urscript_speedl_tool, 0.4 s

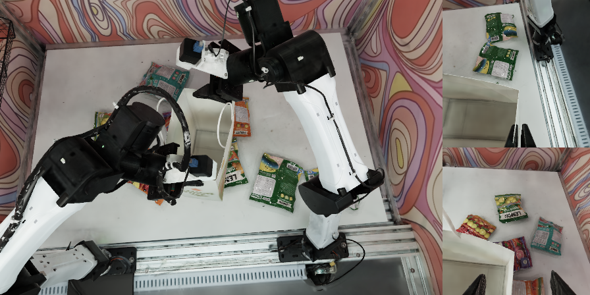R -46 515 315, -77 63 13, 5 -15 99, 55. L -50 570 118, 70 71 -6, -8 -1 -100, 3. Camera 890, 0 95 31, 100 0 0

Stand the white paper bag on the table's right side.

speedl(in_tool([0.017, 0.001, 0.020, 0.05, 0.02, -0.05]), a=5) # right
rq_move(106) # right
speedl(in_tool([0.000, 0.000, 0.000, 0.00, 0.00, 0.00]), a=5) # left
rq_move(255) # left
